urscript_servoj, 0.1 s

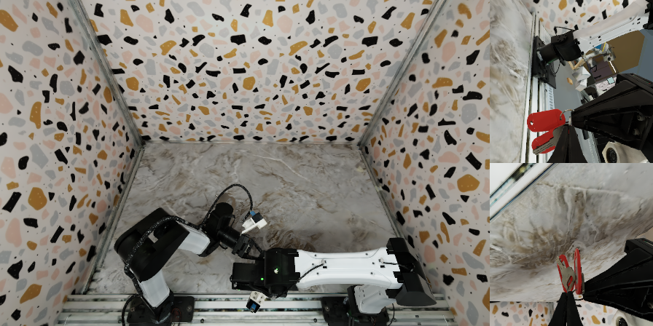R joints 85 93 75 -74 27 -61, 97 -34 142, 46 -7 -89, 50 84 20, 2. L joints -40 100 29 49 80 -44, 121 -13 132, -51 -86 -6, -40 17 90, 2. Camera -121 57 875, 64 -1 -76, 0 -100 2
servoj([1.4915, 1.6152, 1.3120, -1.2975, 0.4765, -1.0593]) # right
rq_move(250) # right
servoj([-0.7068, 1.7431, 0.5062, 0.8578, 1.4012, -0.7600]) # left
rq_move(250) # left

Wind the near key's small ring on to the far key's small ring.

servoj([1.5020, 1.6479, 1.3188, -1.3488, 0.5356, -1.0554]) # right
rq_move(255) # right
rq_move(255) # left
